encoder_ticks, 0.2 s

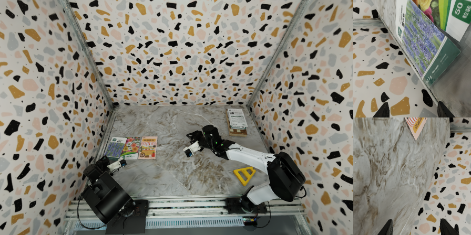R joints 37 86 49 2 -8 -96, 328 -26 158, 56 60 -57, 38 42 82, 50. L joints 50 72 5 35 27 106, 240 472 64, 83 29 -47, -44 -16 -88, 50. Camera -132 77 902, 64 -3 -76, -3 -100 2
2471,3026,2603,2073,1956,956,50,2615,2872,2110,2450,2354,3249,50

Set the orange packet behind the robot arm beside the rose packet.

2403,2968,2607,1945,2035,1016,50,2615,2872,2110,2450,2354,3249,50
